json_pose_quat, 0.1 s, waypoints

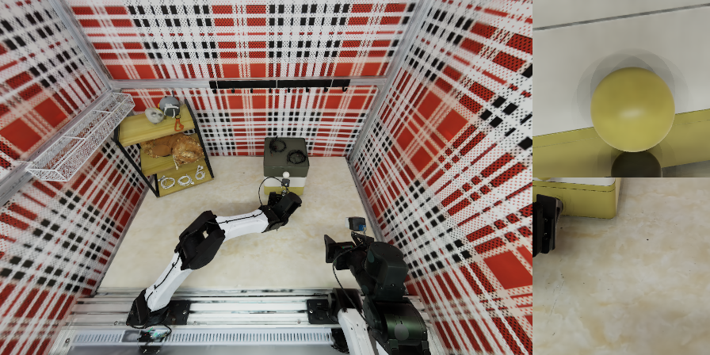R 167 -292 240, 86 7 -51, 9 -100 1, 78. L 433 -141 80, 88 -12 -47, -17 -98 -7, 63. Camera -51 -69 794, 64 0 -77, -1 -100 -1
{"right": {"position": [0.167, -0.292, 0.240], "rotation": [0.019, -0.869, -0.040, -0.494], "gripper": 0.078}, "left": {"position": [0.433, -0.141, 0.080], "rotation": [0.016, 0.851, -0.091, 0.517], "gripper": 0.063}}

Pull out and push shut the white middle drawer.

{"right": {"position": [0.167, -0.292, 0.241], "rotation": [0.017, -0.868, -0.036, -0.494]}, "left": {"position": [0.414, -0.142, 0.105], "rotation": [0.035, 0.845, -0.073, 0.529], "gripper": 0.064}}
